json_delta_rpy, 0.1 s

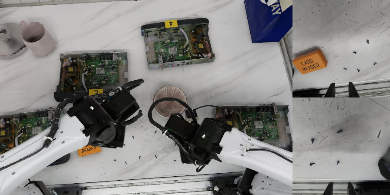R 107 -150 69, -4 -5 -100, 6 -100 5, 18. L 163 100 106, -1 1 -100, -17 -98 -1, 19. Camera 39 -1 833, 32 -2 -95, -7 -100 0

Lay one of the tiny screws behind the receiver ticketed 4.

{"right": {"position": {"x": -0.9, "y": 0.3, "z": -3.9}, "rotation": {"roll": 0.1, "pitch": -0.2, "yaw": -0.5}}}
